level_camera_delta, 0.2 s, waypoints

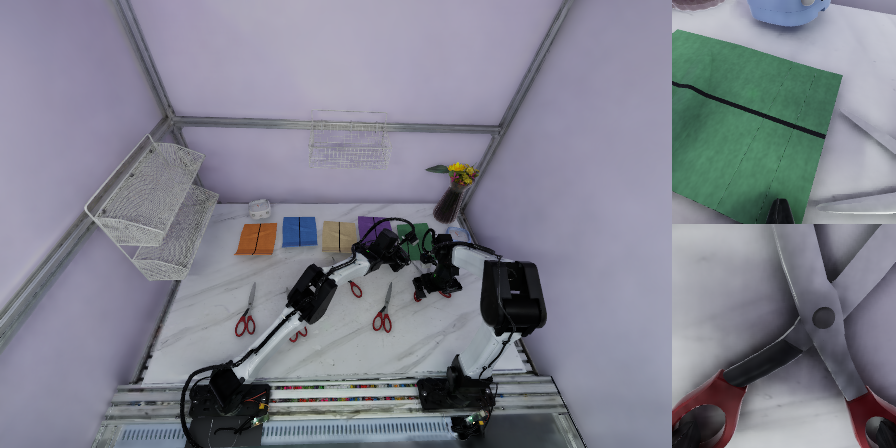R 366 853 454, 1 100 0, 98 -1 21, 94. L 304 851 606, 78 51 35, 41 0 -91, 0. Camera 867, 3 74 67, 100 -4 0

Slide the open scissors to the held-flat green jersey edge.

R501500494498501500501 L500500500500500500500
